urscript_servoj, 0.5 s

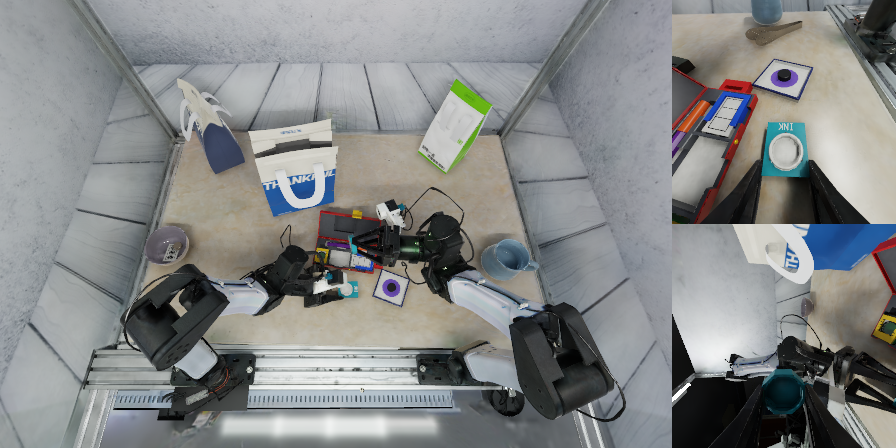R joints 21 82 30 44 -64 82, 253 -49 204, 9 99 -6, 0 -6 -100, 40. L joints -42 101 29 28 37 30, 195 -5 20, 3 -83 -56, -100 -4 -1, 44. Camera 0 0 850, 43 0 -90, 0 -100 0
servoj([0.3712, 1.4365, 0.5165, 0.7725, -1.1216, 1.4358]) # right
rq_move(144) # right
servoj([-0.7407, 1.7623, 0.4992, 0.4914, 0.6419, 0.5211]) # left
rq_move(133) # left

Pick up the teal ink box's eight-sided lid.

servoj([0.3710, 1.4361, 0.5165, 0.7638, -1.1222, 1.4327]) # right
rq_move(255) # right
servoj([-0.7479, 1.8214, 0.4819, 0.5816, 0.6831, 0.5141]) # left
rq_move(255) # left
